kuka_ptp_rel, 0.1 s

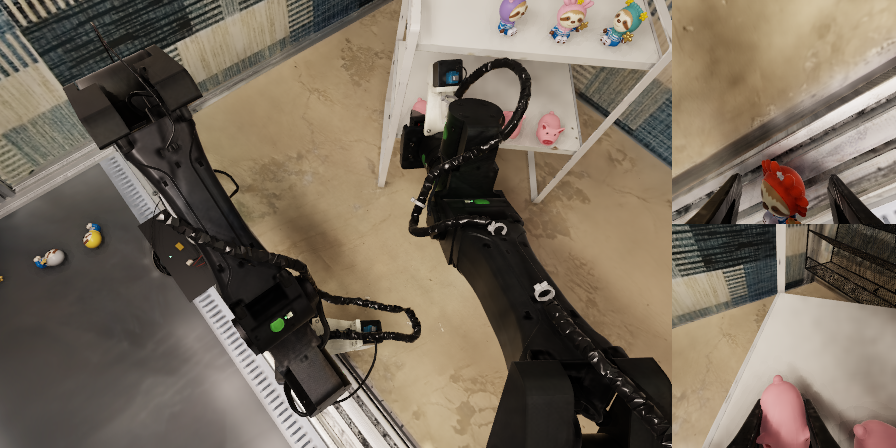R joints 53 112 80 11 -3 -2, 349 165 179, 51 77 -38, 83 -55 -1, 28. L joints -92 94 52 -44 -8 -59, 14 29 17, 12 -6 -99, -53 -85 -1, 60. Camera -22 -80 700, 27 33 -91, 78 -63 0

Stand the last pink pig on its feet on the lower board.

R: PTP_REL {A1 -0.05, A2 0.08, A3 0.23, A4 -0.24, A5 -0.25, A6 -0.08}
R: GRIP(26.8)
L: GRIP(60.7)
